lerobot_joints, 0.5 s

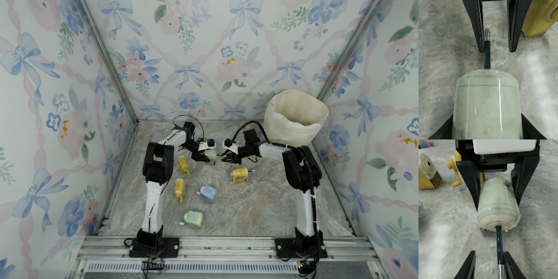R joints 21 126 84 -14 -52 -46, 417 -2 64, 4 86 -51, 100 -7 -5, 31. L joints -12 133 105 -52 44 79, 436 85 49, -7 -71 -71, -100 10 0, 55. Camera -123 75 882, 63 0 -78, 0 -100 0
{"right_j1.pos": 21.3, "right_j2.pos": 126.0, "right_j3.pos": 84.4, "right_j4.pos": -13.7, "right_j5.pos": -51.5, "right_j6.pos": -46.4, "right_grip.pos": 33, "left_j1.pos": -12.2, "left_j2.pos": 133.5, "left_j3.pos": 104.8, "left_j4.pos": -51.9, "left_j5.pos": 44.4, "left_j6.pos": 78.5, "left_grip.pos": 60}

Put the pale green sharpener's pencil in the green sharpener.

{"right_j1.pos": 21.8, "right_j2.pos": 127.3, "right_j3.pos": 86.5, "right_j4.pos": -12.1, "right_j5.pos": -50.1, "right_j6.pos": -45.0, "right_grip.pos": 33, "left_j1.pos": -12.2, "left_j2.pos": 133.7, "left_j3.pos": 105.0, "left_j4.pos": -52.6, "left_j5.pos": 44.1, "left_j6.pos": 78.2, "left_grip.pos": 45}
